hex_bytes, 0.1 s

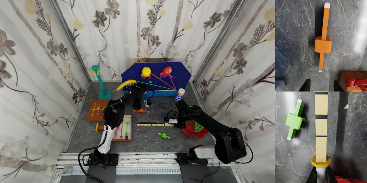R 296 828 335, -18 98 0, 0 0 100, 14. L 4 834 494, -1 100 3, 0 3 -100, 38. Camera 912, 1 78 63, 100 -1 0

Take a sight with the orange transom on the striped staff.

800800800800800800FFF81D7EA80C80B8048319B8
